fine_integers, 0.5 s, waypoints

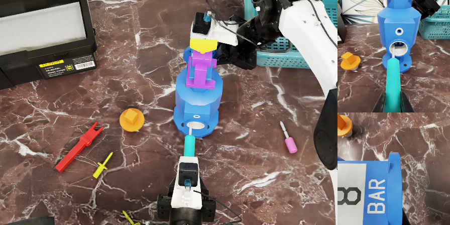R 469 -96 98, 4 56 -83, 99 -11 -2, 9. L 225 -29 96, 95 -7 -32, -8 -100 1, 19. Camera 7 -2 857, 41 1 -91, 0 -100 -1
46939,-9570,9750,-19906,-17777,-5841,891,22472,-2905,9625,25070,-875,18054,1936

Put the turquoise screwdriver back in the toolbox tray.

46960,-9684,9709,-19893,-17830,-5770,0,21079,-2284,9707,25010,-1382,17983,0
